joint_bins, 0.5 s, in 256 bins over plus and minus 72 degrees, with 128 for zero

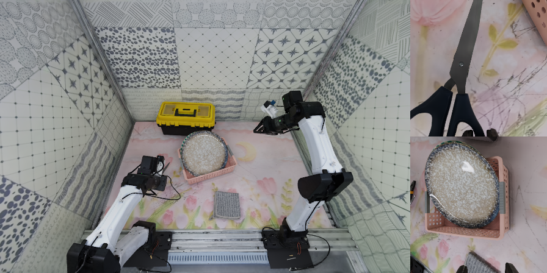R joints 3 105 124 -85 -33 0, 387 -189 307, 30 57 -77, 26 -82 -51, 30. L joints -10 56 41 -48 -1 2, 231 269 110, 42 -7 -90, -19 -98 -1, 9. Camera -117 60 882, 63 -1 -77, -1 -100 1

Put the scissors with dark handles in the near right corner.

128 128 128 128 128 128 85 82 156 149 137 125 126 0
